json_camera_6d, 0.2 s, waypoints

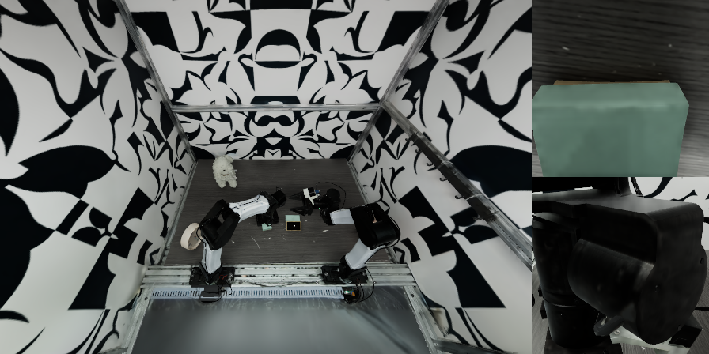R 127 128 803, -100 1 -1, -1 -78 63, 63. L 7 249 899, -1 60 80, 99 -13 11, 62. Camera 893, 1 -62 -78
{"right": {"position": [0.127, 0.128, 0.803], "rotation": [0.008, -0.632, -0.775, -0.014, -0.775, 0.631], "gripper": 0.063}, "left": {"position": [0.007, 0.249, 0.899], "rotation": [-0.170, -0.789, 0.590, 0.985, -0.130, 0.111], "gripper": 0.062}}

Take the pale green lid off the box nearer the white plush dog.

{"right": {"position": [0.127, 0.128, 0.803], "rotation": [0.008, -0.631, -0.776, -0.014, -0.776, 0.631], "gripper": 0.062}, "left": {"position": [0.004, 0.257, 0.902], "rotation": [-0.167, -0.773, 0.612, 0.986, -0.128, 0.107], "gripper": 0.057}}
